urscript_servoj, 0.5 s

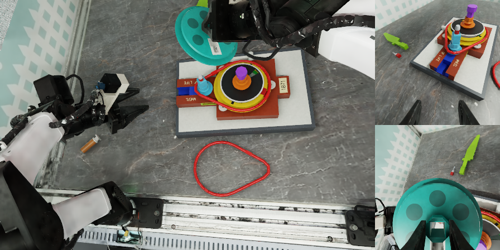R joints 43 104 96 -34 -10 36, 355 67 249, 43 62 -66, 32 -79 -53, 30. L joints 24 74 32 -31 61 75, 260 263 113, 50 -73 -47, -84 -54 -6, 43. Camera -1 3 712, 31 21 -93, 7 -98 -20
servoj([0.7545, 1.8146, 1.6699, -0.5872, -0.1660, 0.6348]) # right
rq_move(174) # right
servoj([0.4202, 1.2935, 0.5654, -0.5394, 1.0602, 1.3035]) # left
rq_move(135) # left

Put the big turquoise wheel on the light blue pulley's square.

servoj([0.8928, 1.9843, 1.8784, -0.8580, 0.0547, 0.4187]) # right
rq_move(255) # right
servoj([0.4190, 1.3183, 0.5656, -0.5694, 1.0771, 1.3154]) # left
rq_move(137) # left
